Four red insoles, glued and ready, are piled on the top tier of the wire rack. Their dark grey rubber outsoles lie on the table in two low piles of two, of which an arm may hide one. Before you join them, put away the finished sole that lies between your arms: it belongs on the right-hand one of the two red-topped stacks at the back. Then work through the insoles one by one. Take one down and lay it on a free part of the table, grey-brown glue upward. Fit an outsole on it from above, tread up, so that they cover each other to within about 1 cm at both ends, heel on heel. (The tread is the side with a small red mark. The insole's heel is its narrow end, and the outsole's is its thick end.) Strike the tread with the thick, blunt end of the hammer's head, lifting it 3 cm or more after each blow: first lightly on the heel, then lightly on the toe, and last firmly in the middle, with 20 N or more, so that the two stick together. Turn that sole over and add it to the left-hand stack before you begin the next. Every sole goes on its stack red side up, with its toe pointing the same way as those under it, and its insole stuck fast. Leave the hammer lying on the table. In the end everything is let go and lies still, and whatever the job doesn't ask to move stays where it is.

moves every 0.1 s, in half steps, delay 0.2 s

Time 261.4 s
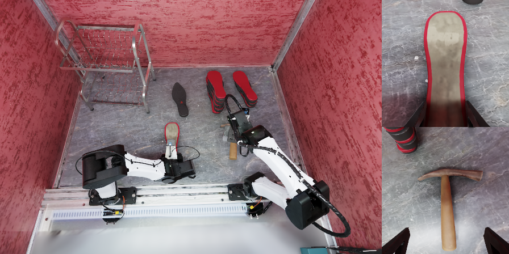C562 R560708350511587548598499480095 L483735339498567574600501502047

hold
hold
hold
L503498500500502497540
L503498500500500497540
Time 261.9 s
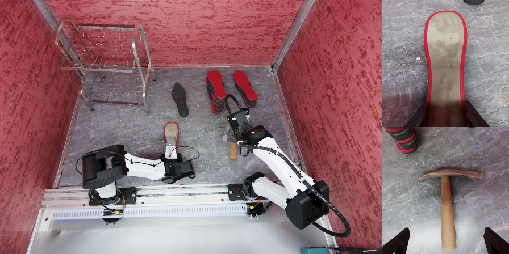C562 R560708350511587548598499480095 L483735339497567574600502502047

L503498500500502497536
L503498500500502497511
L504498499500502497506
hold
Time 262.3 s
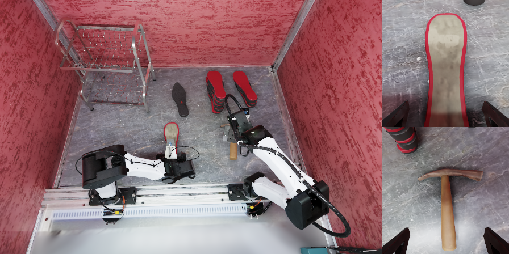C562 R560708350511587548598499480095 L483735339497567574600502502092

hold
hold
L499484498498500501500
L496466495
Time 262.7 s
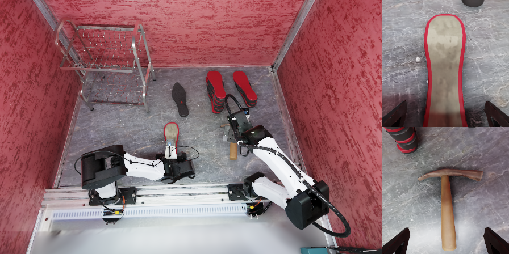C562 R560708350511587548598499480095 L483735339498566575600500502094

L499436490498502504500
L508416485495504504500
L514420535491498505500
L509440586486490509500
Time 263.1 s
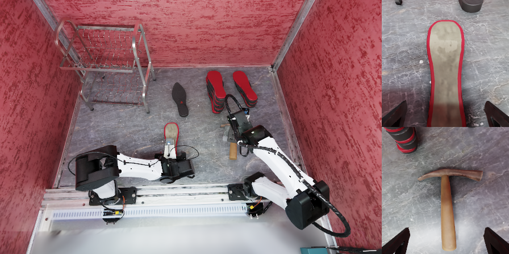C562 R560708350511587548598499480095 L484729338499566575600500501094

L504468632479486512500
L504490651476488515500
L514508647472494513500
L521512647472498510500
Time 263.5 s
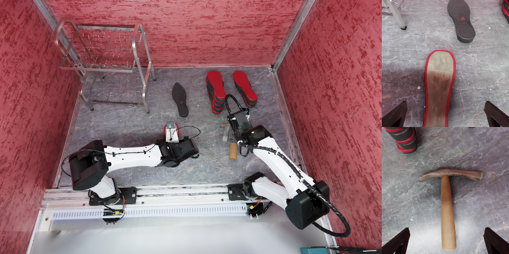C562 R560708350511587548598499480095 L486716353495568574599497510094

L525508646474500506500
L525504648475498505500
L523506643477500504500
L519512635478500502500
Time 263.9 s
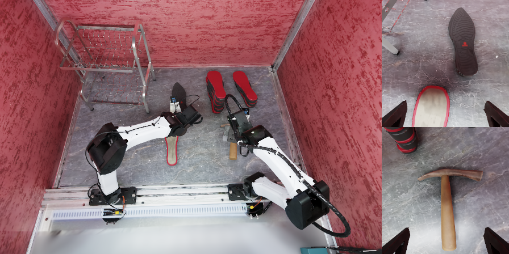C562 R560708350511587548598499480095 L489713380488573567598500518094

L514518611480500501500
L512522592480500501500
L507528562481502503500
L506530542484502503500
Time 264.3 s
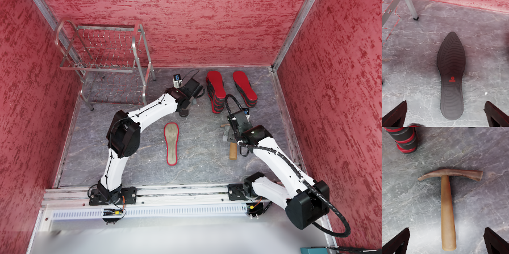C562 R560708350511587548598499480095 L492709404487575565598498521095

L498536517484502503500
L497536505486502502500
L496536501488502502500
L497534503490502501500
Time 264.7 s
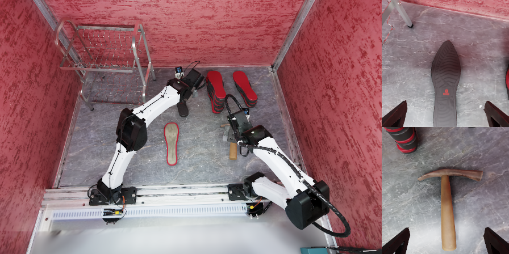C562 R560708350511587548598499480095 L494708411487577563598499522095

L498532504490502501500
L497532505490500501500
L497530505492500499500
L498520504
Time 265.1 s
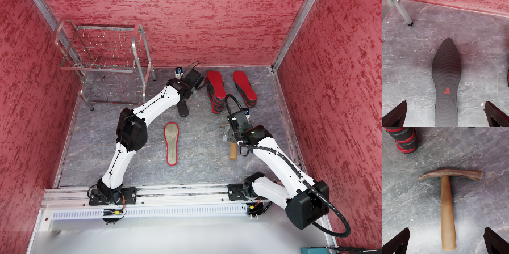C562 R560708350511587548598499480095 L494710411487578561598500521095

L501508502
hold
L503498500
hold
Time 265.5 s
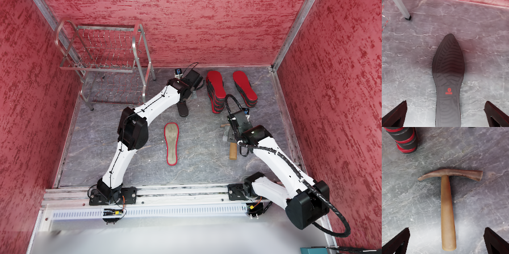C562 R560708350511587548598499480095 L493713411487580558598501521095

hold
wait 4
R500512518501498502470 L506510498
R501522536504496502470 L507522496504502499500
R502548568505492503484 L511550491504504499500
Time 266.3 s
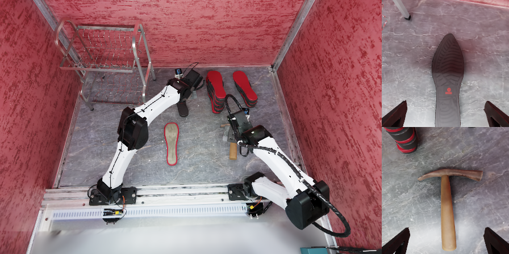C562 R560708350511587548598499480088 L493713411487580558598500521095

R506572589505490503500 L511572485504506499500
R506584591504488502500 L517560489506506498500
R502578587507486502500 L523538496509506492500
R495562569511486504500 L523522509512504490500
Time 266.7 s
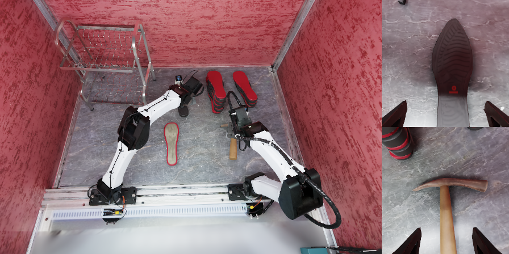C562 R562717359511588547598498480065 L492725409485582556598504520095

R495554551511490504500 L516530510509504492500
R495550528508492504500 L511532509506502495500
R497550515505494503500 L506540510505502496500
R499548506 L501544507
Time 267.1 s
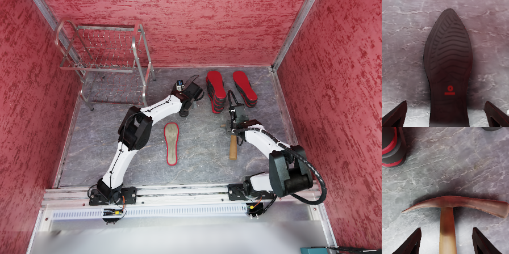C562 R563728368509587548599499484065 L494731409488580559598501518095

R502544499501498502500 L497548503498502501500
R502530499 L497536500
R502518499 L499522498
R502510499 L499514498
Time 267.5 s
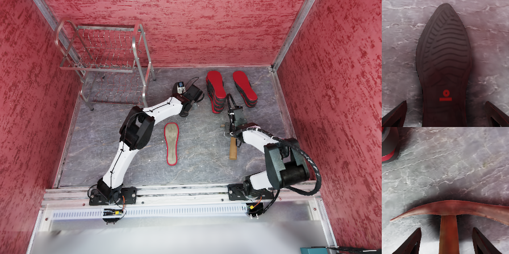C562 R563734369508587548599499485065 L495735410489580560598501517095

R502510496 L497512497
R504512492 L496512498
R502514490 L495512497
R504512492 L497510497
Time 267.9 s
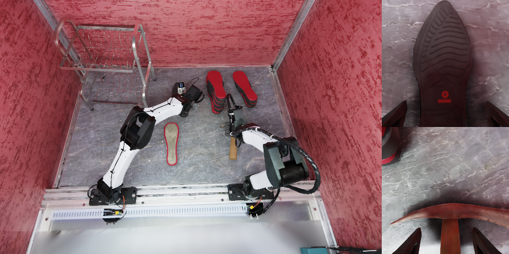C562 R562734370508586550599500485065 L495736410489579560599500517095

R502508496 L497506500
hold
hold
hold
